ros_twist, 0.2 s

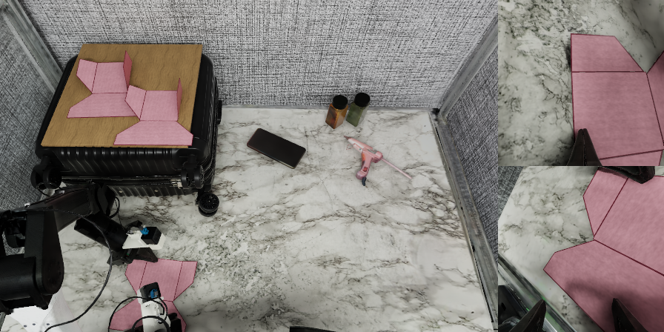R 107 233 37, 39 61 -69, 41 -79 -46, 63. L 266 244 15, -22 -64 -74, -97 17 15, 0. Camera 2 -10 862, 53 2 -85, 2 -100 -1

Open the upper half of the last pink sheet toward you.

right_twist: {linear: {x: 0.033, y: -0.003, z: 0.085}, angular: {x: 0.11, y: 0.11, z: -0.63}}
right_gripper: {position: 0.063}
left_twist: {linear: {x: -0.002, y: 0.004, z: 0.002}, angular: {x: 0.02, y: 0.01, z: 0.00}}
left_gripper: {position: 0.000}
